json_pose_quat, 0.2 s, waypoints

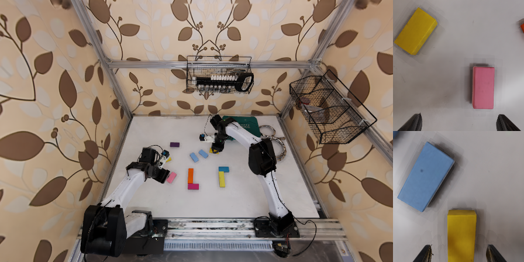R 429 -45 42, 4 20 -98, 98 -19 0, 51. L 249 255 75, 36 -20 -91, -48 -88 0, 72. Camera -127 59 889, 63 1 -77, 1 -100 -1
{"right": {"position": [0.429, -0.045, 0.042], "rotation": [0.064, -0.768, -0.633, -0.077], "gripper": 0.051}, "left": {"position": [0.249, 0.255, 0.075], "rotation": [0.054, 0.947, -0.242, 0.203], "gripper": 0.072}}

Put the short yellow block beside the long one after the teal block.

{"right": {"position": [0.429, -0.045, 0.034], "rotation": [0.062, -0.767, -0.633, -0.081], "gripper": 0.052}, "left": {"rotation": [0.055, 0.947, -0.242, 0.203]}}
